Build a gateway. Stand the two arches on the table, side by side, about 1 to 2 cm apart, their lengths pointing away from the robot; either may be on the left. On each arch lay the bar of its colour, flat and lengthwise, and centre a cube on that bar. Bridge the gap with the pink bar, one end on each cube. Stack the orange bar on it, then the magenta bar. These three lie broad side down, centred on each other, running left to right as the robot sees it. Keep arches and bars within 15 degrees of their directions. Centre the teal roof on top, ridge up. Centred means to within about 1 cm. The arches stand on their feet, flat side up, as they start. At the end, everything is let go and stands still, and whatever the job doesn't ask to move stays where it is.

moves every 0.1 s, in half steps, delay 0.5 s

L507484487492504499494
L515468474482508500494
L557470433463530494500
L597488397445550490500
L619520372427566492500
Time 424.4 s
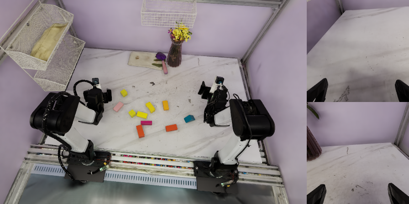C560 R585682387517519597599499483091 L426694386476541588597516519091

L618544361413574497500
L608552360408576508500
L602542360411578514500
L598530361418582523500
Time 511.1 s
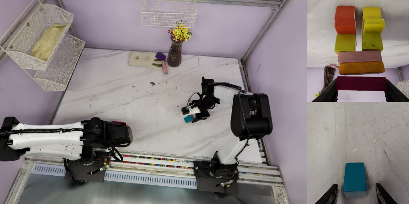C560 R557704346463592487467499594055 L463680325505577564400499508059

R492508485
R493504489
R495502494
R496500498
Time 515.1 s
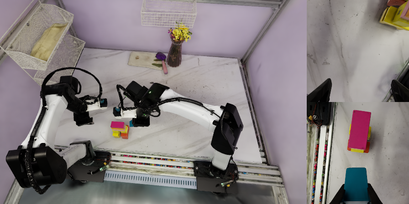C560 R481672324465593495494503600029 L430679338519597514530508405080

R486472518511508509490 L515492510505496487500
R486472518511506509490 L513492509505496489500
R486472516511504511490 L513492509505498489500
R485472514509502511490 L509494507503498492500
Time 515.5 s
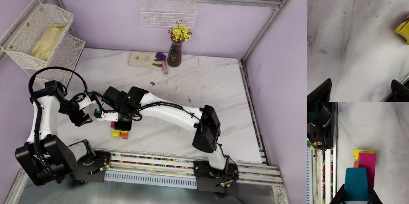C560 R468672320466594497503505600029 L425681340529593521558500419080

R485476510507502509490 L506496503
R489476507505500510490 L502498502
R490480503505500508490
R496488500
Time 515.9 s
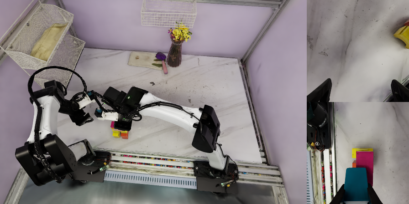C560 R468672321467594499506503600029 L426681341532592523559500420080

R500490498
R502490498
R502492498
R502496498
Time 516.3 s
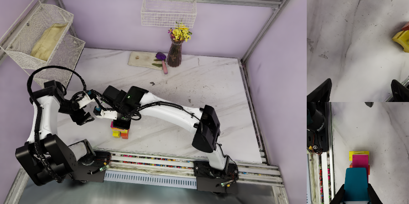C560 R466671323464593502507501600029 L427680341534591524560499420080

hold
R502504498
R502504498
R502504498
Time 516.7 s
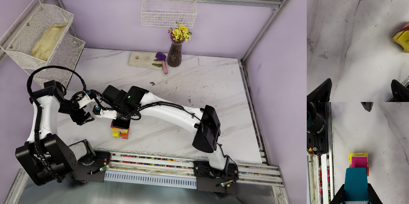C560 R466670323463593503507500600029 L427680341534591524560498420080

R502504498
R502504500
R502504500
R502504500
R502504500
R502504500
R491512507
R480520516
R478530516
R478540516
R485548512
R489550509
R495550509495498494490
R495542507495500494490
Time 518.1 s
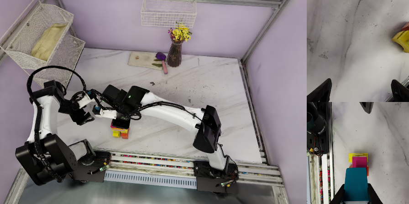C560 R465669323462592503507500600029 L427680341534591524560498420080

R495538507495500494490
R494538505495498494490
R494538505495500494490
R494538505495500494490
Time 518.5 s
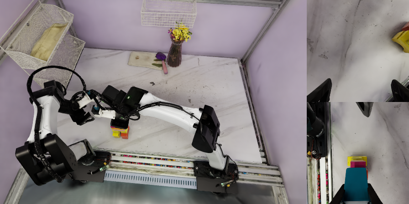C560 R464671323461592503507499600029 L427680341534591524560498420080

R496538502495500494490
R498534502495500494490
R500522502
R498506502
hold
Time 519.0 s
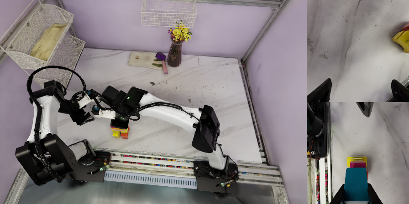C560 R463671324460592504507499600029 L427680341534591524560498420080

hold
hold
hold
hold
